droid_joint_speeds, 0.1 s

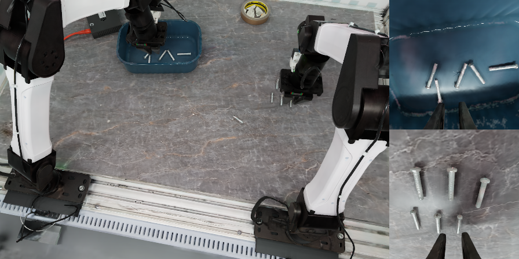R joints 5 112 73 -53 0 1, 340 -271 27, -3 0 -100, 6 -100 0, 19. L joints -23 124 98 -56 0 -25, 418 136 57, 14 -5 -99, 5 -100 6, 19. Camera -112 -89 728, 41 8 -91, 18 -98 -1

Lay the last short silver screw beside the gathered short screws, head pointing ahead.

[0.95, -0.31, -0.37, 0.10, 0.00, -1.09, 0.79, 0.17, -0.55, -0.21, -0.31, -0.09, 0.27, 0.73]
